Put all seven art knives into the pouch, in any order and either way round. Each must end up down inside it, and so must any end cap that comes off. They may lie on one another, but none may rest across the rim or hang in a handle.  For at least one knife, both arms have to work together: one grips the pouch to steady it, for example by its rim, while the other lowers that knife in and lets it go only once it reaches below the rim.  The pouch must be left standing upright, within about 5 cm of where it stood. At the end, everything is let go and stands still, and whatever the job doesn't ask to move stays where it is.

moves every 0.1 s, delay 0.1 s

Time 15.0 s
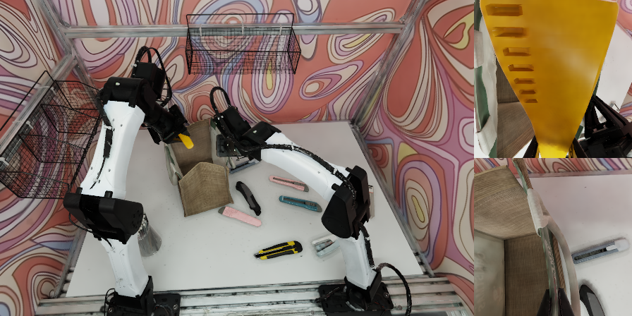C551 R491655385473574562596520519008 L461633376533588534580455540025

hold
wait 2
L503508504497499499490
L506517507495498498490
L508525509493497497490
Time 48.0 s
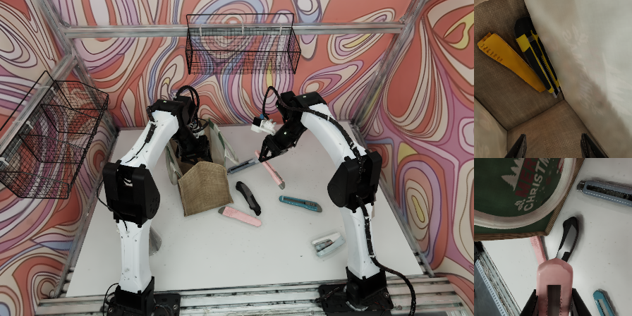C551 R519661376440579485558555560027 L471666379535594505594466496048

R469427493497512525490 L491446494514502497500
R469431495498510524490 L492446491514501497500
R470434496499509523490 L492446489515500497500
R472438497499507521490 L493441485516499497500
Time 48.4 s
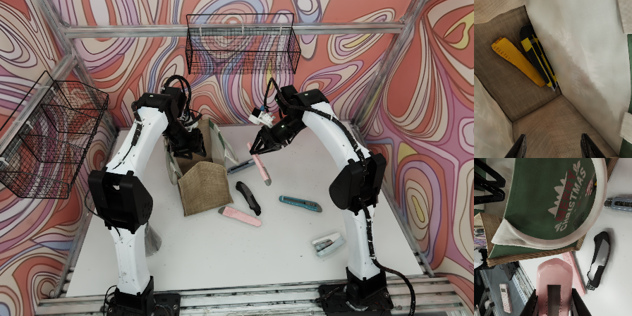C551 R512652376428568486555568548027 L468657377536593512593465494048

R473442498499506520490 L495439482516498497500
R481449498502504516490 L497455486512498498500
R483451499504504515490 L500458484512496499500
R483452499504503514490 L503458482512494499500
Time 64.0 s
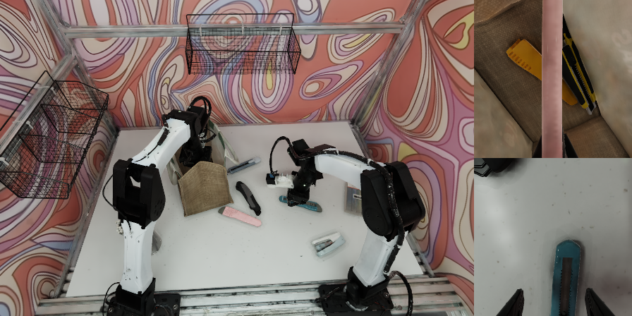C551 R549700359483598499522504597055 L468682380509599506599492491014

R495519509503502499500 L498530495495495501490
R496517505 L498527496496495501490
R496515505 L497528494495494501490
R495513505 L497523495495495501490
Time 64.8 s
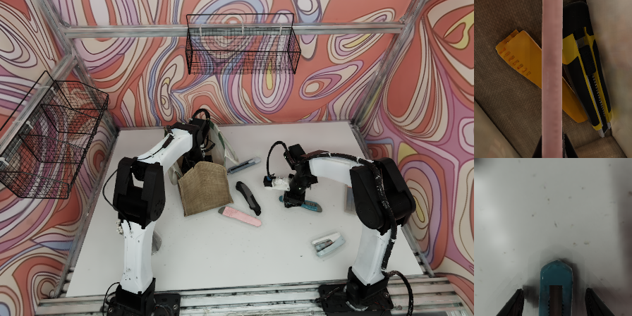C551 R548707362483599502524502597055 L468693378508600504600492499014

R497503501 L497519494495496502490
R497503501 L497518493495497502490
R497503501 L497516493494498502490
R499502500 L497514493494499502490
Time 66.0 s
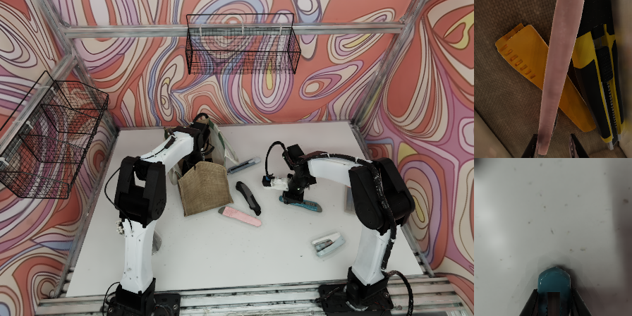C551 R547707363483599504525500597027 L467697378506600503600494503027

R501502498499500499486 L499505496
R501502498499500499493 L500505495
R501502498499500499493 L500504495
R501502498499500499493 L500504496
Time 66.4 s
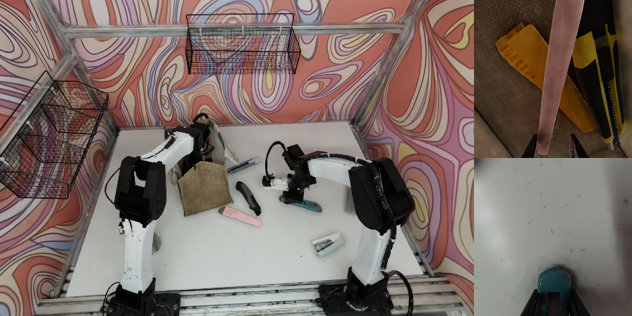C551 R547707362483599504525500597027 L467697378506600502600494504027

R501501498 L500504496
R501501498 L501503496
R501502498 L501503496
R501501498 L501503496
R501502498 L501503496
R501501498 L501503497
R501501498 L501503497
R501502498 L501503497
R501501498 L501503496
R501502498 L501503497
R501501498 L501503496
R501501498 L501503497
R501490498 L500493496
R502479498 L500483496
R500464498498501501490 L501477498499501499500
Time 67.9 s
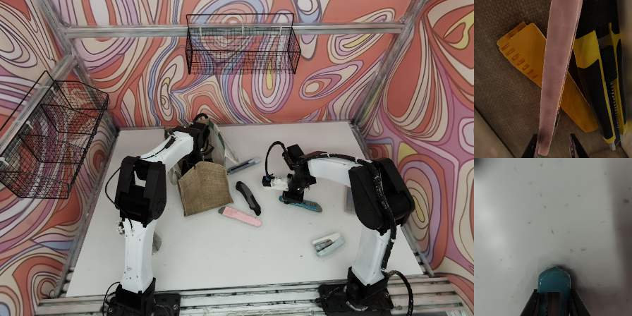C551 R547707362484599503524501597027 L466697377506600500600494504027

R497450501499504503490 L503468503502502498500
R493443506501505505490 L504462509505503497500
R488438506501509508490 L507459513508504496500
R484436503499512510490 L508460515509505496500
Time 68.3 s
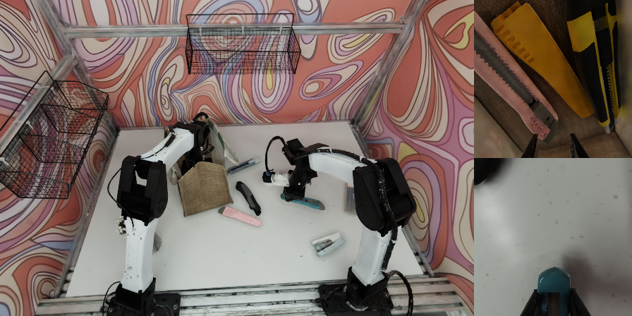C551 R547698362485599500528505596027 L467692375508600495600493504027

R482441501498513511490 L508463514509505496500
R478440499496516513490 L508460514509505496500
R475439498495518515490 L510457513510505495500
R472438499494521517490 L510453513511505494500
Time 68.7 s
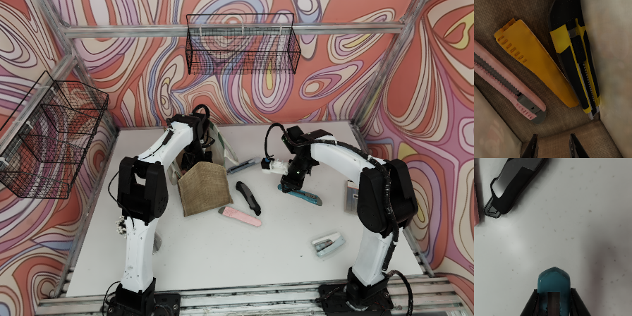C551 R542687363479598498539510592027 L469686377510599497599490501027

R470439499494522517490 L510451511512505494500
R470443498492522517490 L508450509512504494500
R469445498491522518490 L506449508513503494500
R469447499491522518490 L504446506513503493500
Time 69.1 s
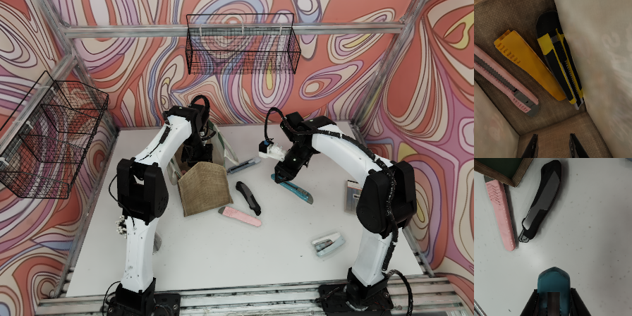C551 R534673364466594498555521581027 L471679379515599500599485499027

R469451499490522518490 L502442505514503492500
R468453500489521518490 L500436503516502491520
R467453502489521519490 L499432501517501490520
R467452503489521519490 L496427499518500489510
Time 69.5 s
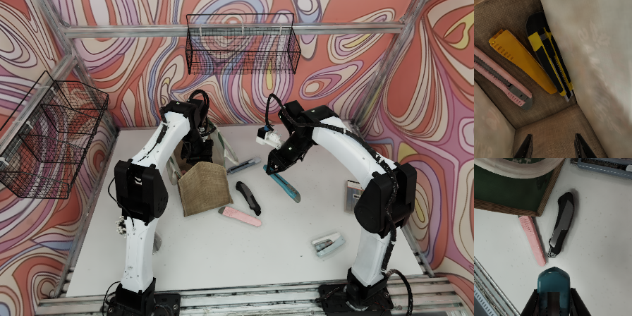C551 R526662364454589497567536565027 L473673378519598501598481498042

R467452503489521519490 L495425498519499489500
R465451504490521519490 L495426495519499489500
R465452504490521520490 L496427491518499489500
R463452507490520520490 L497428488517498489500
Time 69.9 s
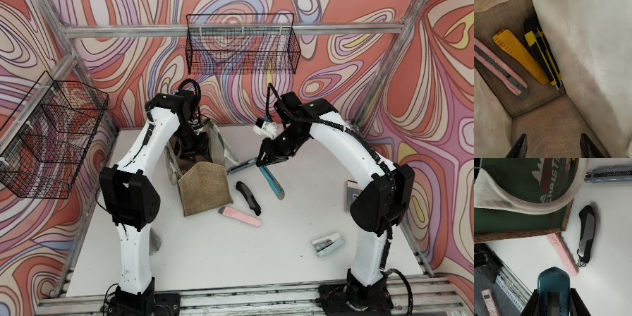C551 R516652364442581497573554542027 L471659375528596509596472498047

R462452510491520521490 L497428484516497489500
R460451513492520521490 L498429482516496488500
R459453512492520521490 L499428479516495488500
R456455514493520522490 L501430475515494487500
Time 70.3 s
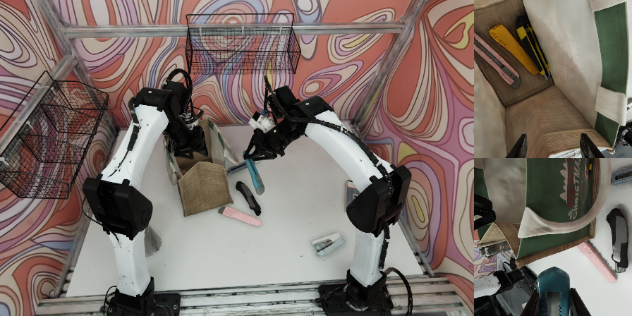C551 R507645365433575500573565521027 L471648370534593513594466500047

R454457515493520522490 L503434473514493487500
R466463514497514518490 L508439469513493487500
R479469512500509514490 L512444466511493487500
R491475510503505510490 L510455475511495490500
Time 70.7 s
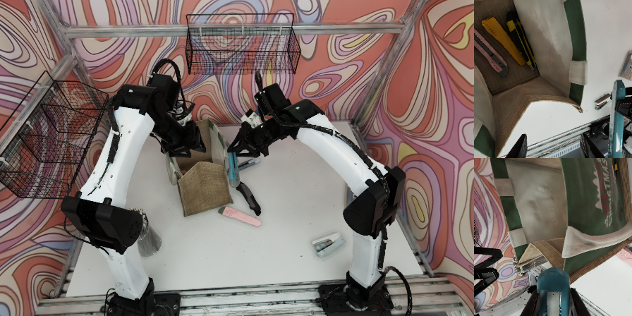C551 R494640366425566505566575500027 L473635361542588520590456505047

R495476508504502509490 L517460475510496490500
R497477507505501508490 L520464474509495490500
R497478506506500507490 L523465474510495489500
R498480505506499506490 L522465477512495489500
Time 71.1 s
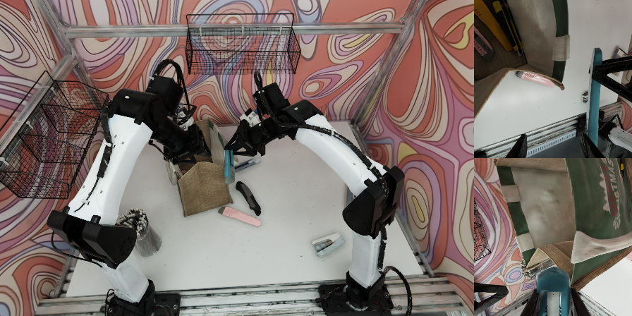C551 R493639367424564506564577498027 L478632353546587518587452509047

R500482503505499505490 L519467483513495490500
R501485502504500503490 L516470489513495491500
R502487501504500502490 L513472494513496492500
R501488499503500501490 L510473497513496493500
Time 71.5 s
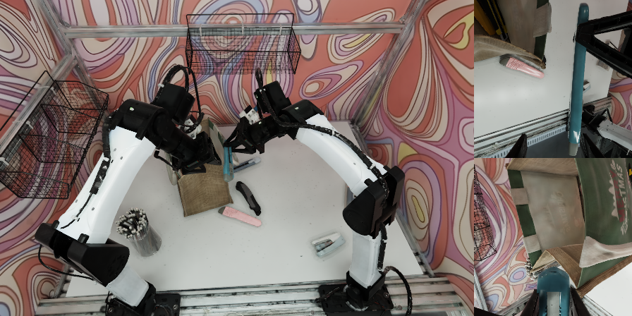C551 R493637368421561507562579500027 L485631346550585518585448512047

R501490499 L507472498513496494500
R502492498 L506472498514497494500
R502497497 L505471497514497494500
R502500498 L504472497514497493500
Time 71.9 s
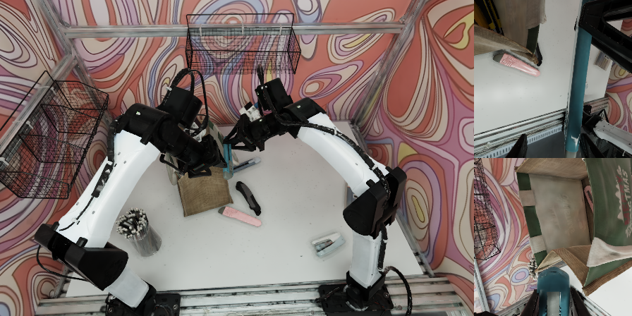C551 R492634369420560509560580502027 L488631344550585519584447514047

R501503498 L504472497513497494500
R501504499 L502472500513498494500
R501504499 L501471502514498494500
R501504499 L499471503514498494500
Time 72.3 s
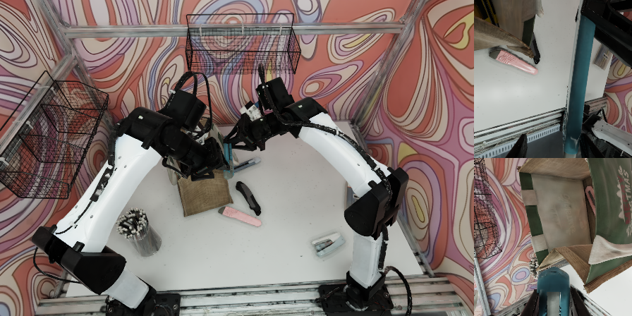C551 R493633368420560509560580502027 L490631343550584519583447515047

R500504500 L499471503514499494500
R500503500 L498471502514499494500
R500503501 L498471502514499495500
R500503501 L498473501513499495500
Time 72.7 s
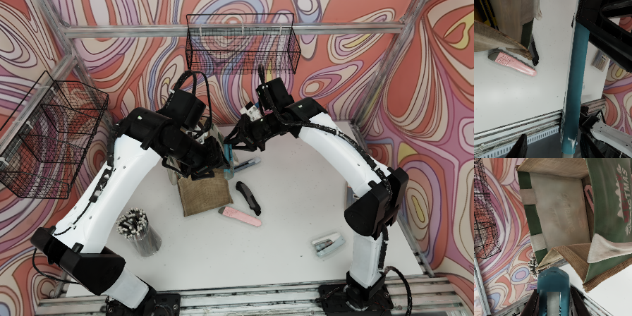C551 R493634368420560509560580502027 L490630343551583522583445514047

R500503501 L499480501509500496500
R500503501 L500489502505500498500
R500502501 L501497503
R500502501 L501500503
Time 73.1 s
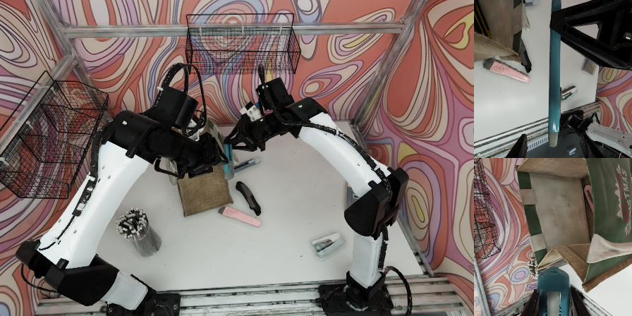C551 R493634368421560509561580502027 L489624343554579529581442509047

R500502500 L501500502
R499502500 L501500502
R500502500
hold
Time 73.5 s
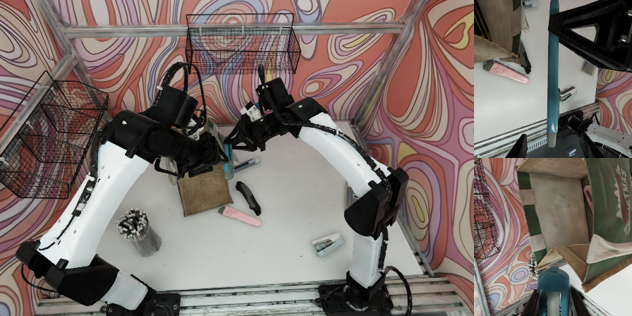C551 R493634368421560509561579502027 L489624343554579530580441509047

L501503500
L500502500
hold
hold
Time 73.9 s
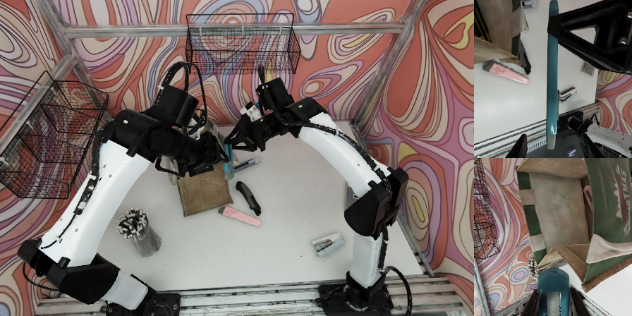C551 R493634368421560509561579502027 L490624343554579530581441509047

hold
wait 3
L506510502
L512519506
L517528509
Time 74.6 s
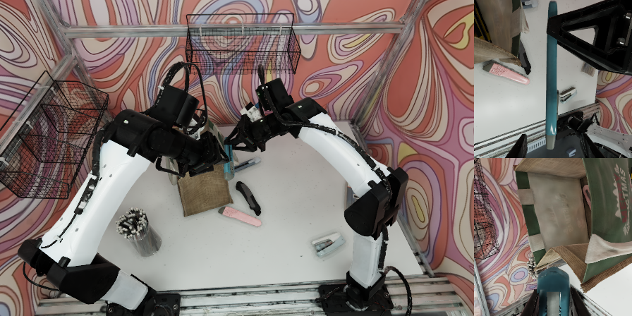C551 R493634368421561509561579502027 L491626344554579529581442509047

L520529511
L519523513502498499500
L517518513503498498500
L512511511502498498500
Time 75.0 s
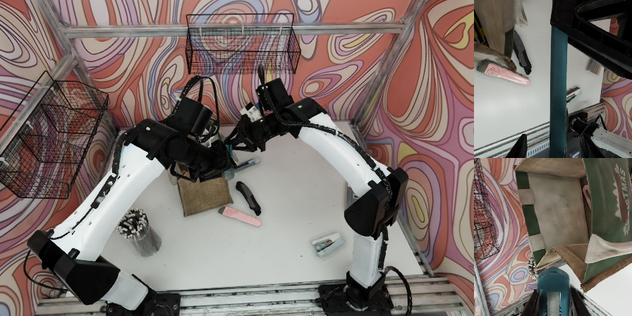C551 R493634368421561509561579502027 L496634346554580527581442508047

L507507508502498499500
L504503506
L503503503
L502504502
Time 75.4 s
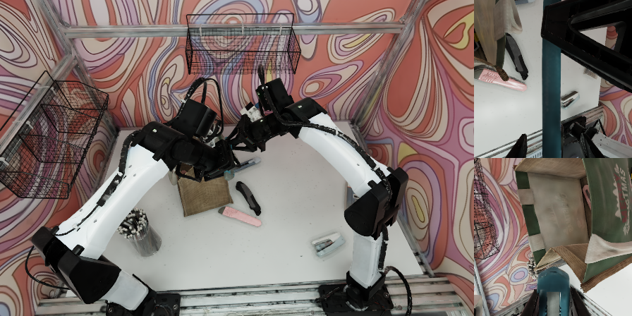C551 R493634368421561509561579502027 L497635347554579529581441508047

L502505501
L501505501499499500493
L500503500499499500493
L500501500500499500486
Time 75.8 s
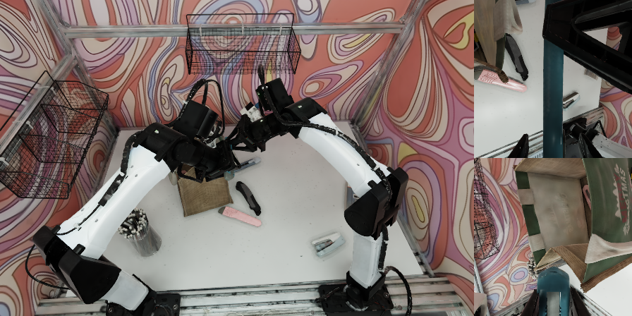C551 R493634368421561509561579502027 L498636348554579529581441509040

L500500500500500500486
L500500500500500500486
L500499500500500500486
L500499500500500500486
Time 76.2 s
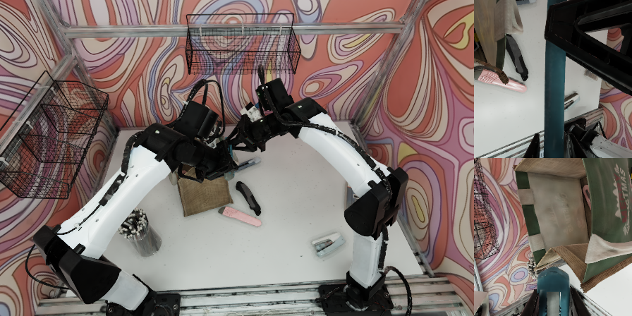C551 R493634368421561509561579502027 L498636348554579529581441509022

L500499500500500500488
L499500499500500500491
L499500499500500500491
L499500499500500500495
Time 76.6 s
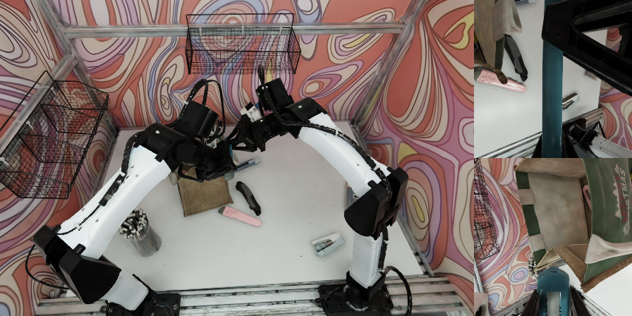C551 R493634368421561509561579502027 L498636348554579529580441509014

L499500499500500500495
R500500500500500501518 L499500499500500500495
R500500500500500501518
R500500500500500500513
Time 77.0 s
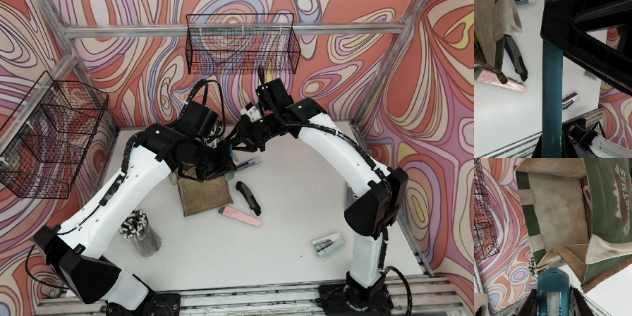C551 R493635368421561509561579502043 L498636348554579529581441509014

R500497500
R500496499
R500496500
R511488498
R522480496
R533475494
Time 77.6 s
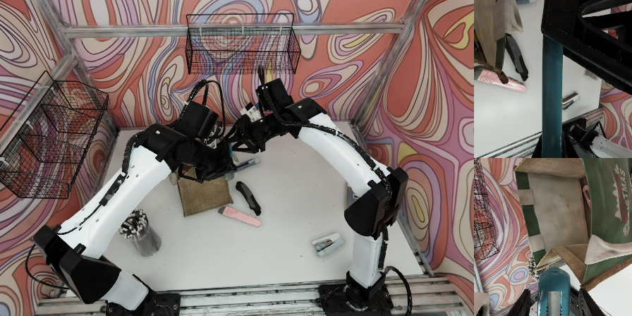C551 R494633368421560509561579501043 L498637348554579529581442509014

R540471492
R529478490
R526488493499500498508 L495497505500497501490
R525499497497503495508 L491495510499494503490
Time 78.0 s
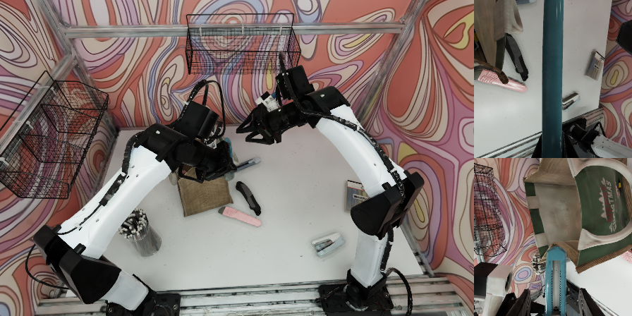C551 R505625369420559512560580501047 L498637348554579529581442509014

R526511507495508492500 L484493518499489506490
R527518517494513490500 L479490527499485507490
R523529525494517488500 L474496532497482510490
R519538530492519486500 L471501533495480511490
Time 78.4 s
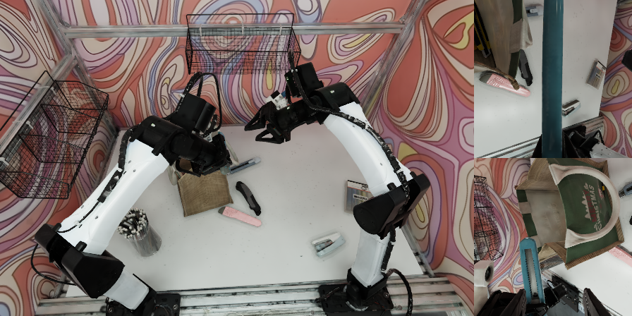C551 R511626372425564516564577495051 L494633352548581534582445516014

R513535525493515488500 L478505523495485509490
R511543529492516488500 L477506522495484509490
R510545532493518488500 L475505522495483509490
R509539528494516490500 L479503522497485507490
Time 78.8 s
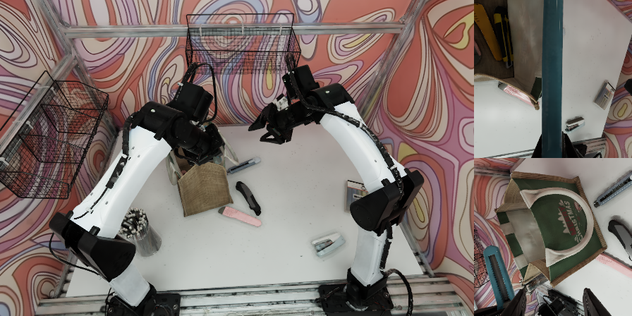C551 R514633378434571523569570482051 L487633359535586538582452531014

R507544530494517489500 L476506523496484508490
R506550531493518489500 L474508523495483508490
R505547528494516489500 L477506522496485507490
R504550528494517489500 L475509522496484508490
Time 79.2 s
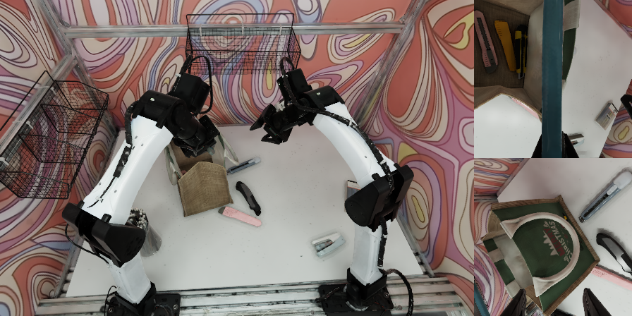C551 R516641385443577530571564469051 L481632366525588540579458544014

R503551528494518489500 L473511521496483508490
R502547525495517490500 L476509520496484507490
R502551526495518489500 L482509514497488505490
R502552527496519489500 L489508507497493504490
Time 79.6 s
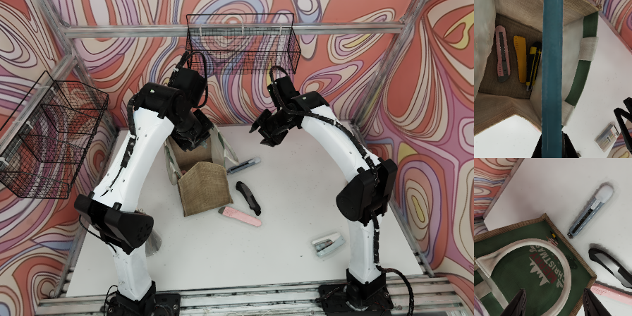C551 R516653393456583535570556456051 L474633372513590541574463557014

R502547525496517490500 L494506503498496503490
R501548525497518490500 L495505503498497502490
R501544525498518490500 L496505504499498502490
R501541523500517490500 L497505504499498502490
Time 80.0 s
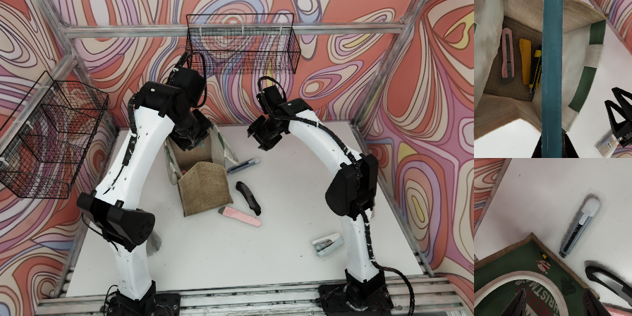C551 R515664398466587537567550445051 L473634372512591540573465559014

R501531517500513492500 L497504504
R502529513500512493500 L498504504
R502526513500511493500 L499502502
R500526512500510493500
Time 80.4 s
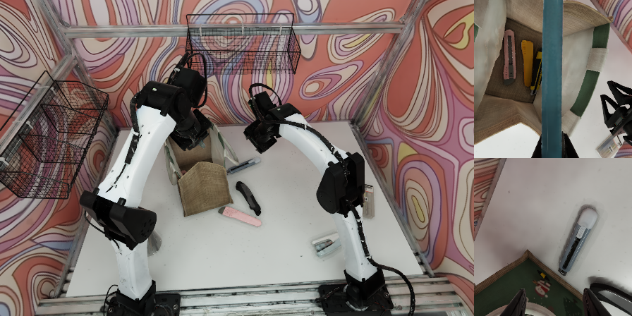C551 R514670403475588540563547438051 L472635373510591540572466560014

R500528511500509493500
R501528507499508493500
R502526506499507494500
R502524507499507494500
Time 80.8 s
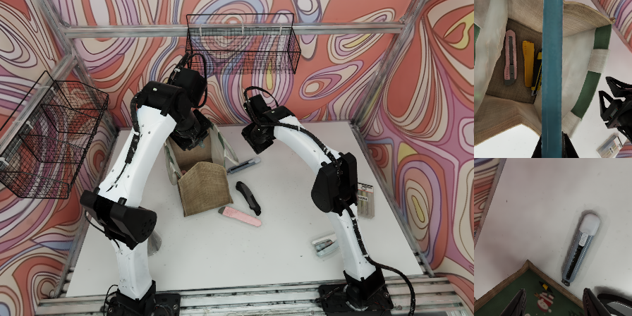C551 R513674405480588543560545434051 L472635373509591539572467560014

R501523507499506494500
R501524506499506494500
R502523503498505494500
R503521501498504494500
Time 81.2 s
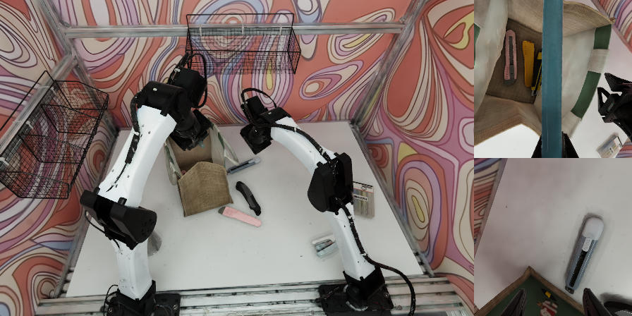C551 R512676407482588544558546432051 L472635373509591539572467560014

R504519501498504494500
R504518500498503494500
R504518500498503494500
R504519499498502494500
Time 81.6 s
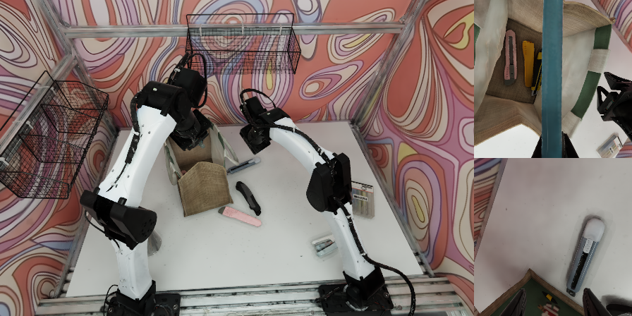C551 R512677408484588545557546432051 L472635373509591539572467560014

R504517498497502495500
R504511497498501497500
R503506498
R502501499
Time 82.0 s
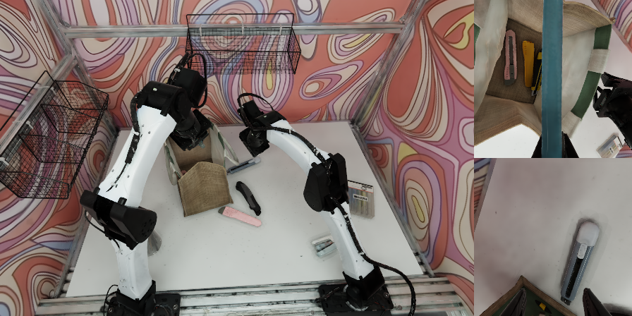C551 R513681407488589544558542430051 L472635373509591539572467560014

R502501499
R501501499
hold
R500497500
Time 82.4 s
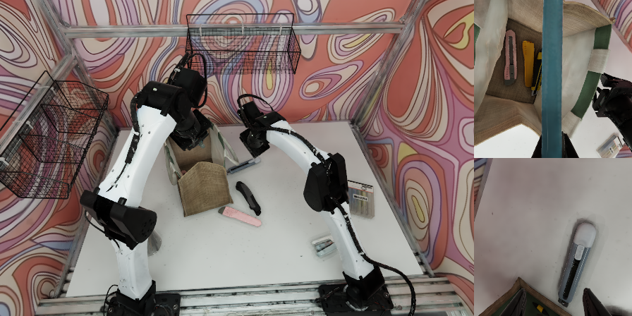C551 R513682407489590543558541430051 L472635373509591539572467560014

R500496500
R500496501
R499494502
R499493502
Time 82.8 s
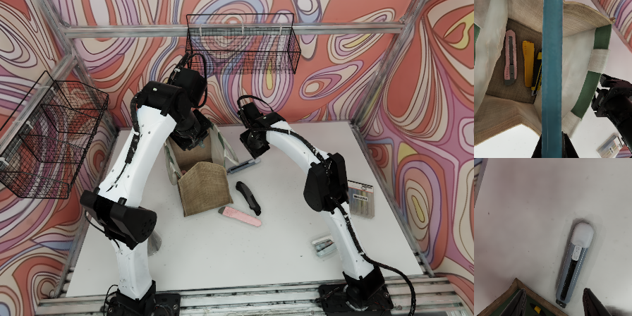C551 R513683407489590542558540429051 L472635373509591539572467560014

R499493502
R499494501 L502503503500503500490
R499494501 L505508507500507501490
R499494501 L508512509499510501490
R499495500 L510517512499512501490
R499495500 L511522514498513501490
R499495500 L511526515497513502490
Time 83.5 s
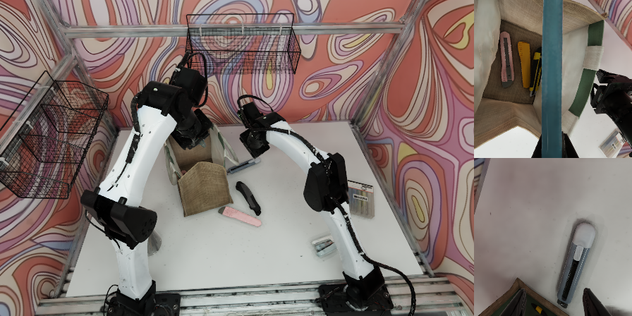C551 R513683407489590543558541430051 L474636374512591540577466554014

R499495500 L510528515497513502490
R499497500 L509528515497513502490
L509528514497513501490
L509528514497513501490
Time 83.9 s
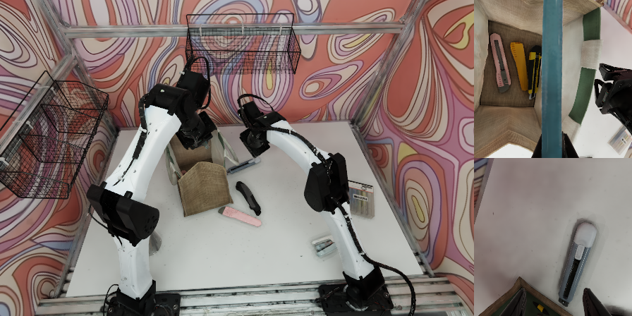C551 R513682407489589544558542430051 L476641378515592537583468546014

L508530512497514502490
L508532512497514502490
L507532511497514502490
L506532511497513501490
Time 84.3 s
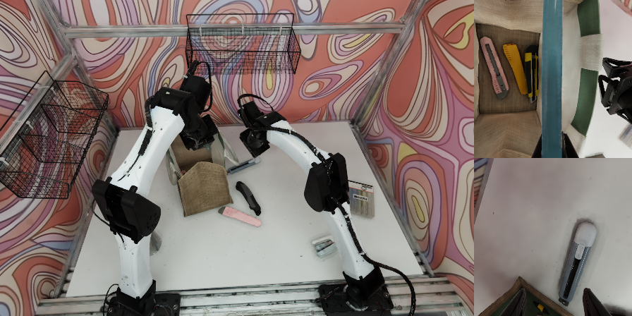C551 R513682407488589543558542430051 L478647380518592534588470537014

L504534509497513502490
L503535508496514502490
L502536508496514502490
L500536508496514502490
